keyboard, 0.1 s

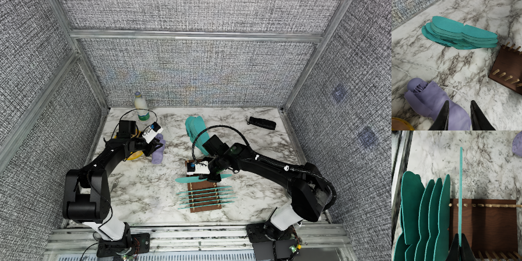R 44 779 345, -50 86 -5, -13 -2 99, 2. L -158 760 507, 62 62 47, 62 -2 -79, 25. Camera 896, 2 79 61, 100 -3 0

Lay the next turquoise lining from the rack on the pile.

R> r5 w2 x2
